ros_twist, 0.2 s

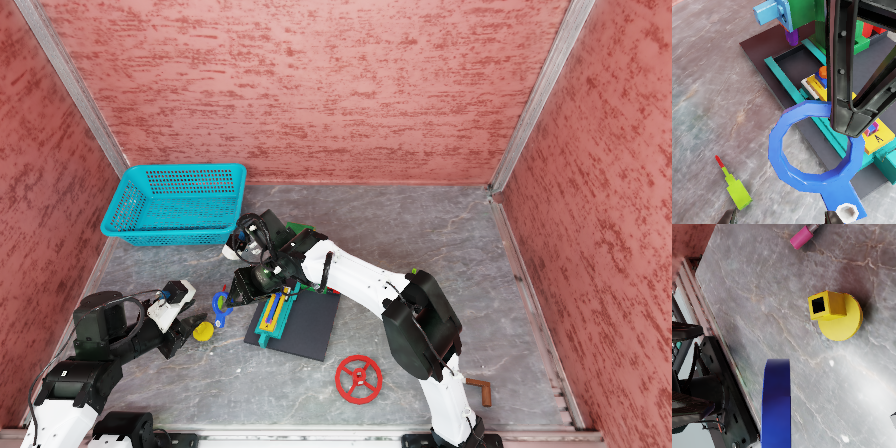R 252 141 165, -20 73 -65, 55 -47 -69, 9. L 227 213 172, 69 -53 -50, -67 -73 -15, 38. Camera -123 -66 882, 63 -1 -78, 0 -100 1

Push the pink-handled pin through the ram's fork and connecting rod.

right_twist: {linear: {x: 0.043, y: -0.027, z: 0.010}, angular: {x: -0.19, y: -0.24, z: -0.40}}
right_gripper: {position: 0.000}
left_twist: {linear: {x: -0.014, y: 0.124, z: -0.046}, angular: {x: 0.04, y: 0.18, z: 0.42}}
left_gripper: {position: 0.036}
